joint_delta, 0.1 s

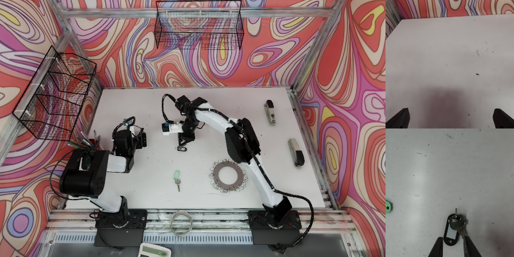R joints 40 141 124 -65 -26 -53, 337 78 57, -20 40 -89, 98 11 -17, 21. L joints -4 89 20 42 -11 1, 373 309 77, 88 13 -45, 10 -99 -10, 89. Camera -184 -1 937, 56 2 -83, 1 -100 -2

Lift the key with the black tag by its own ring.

R523548565472544543495
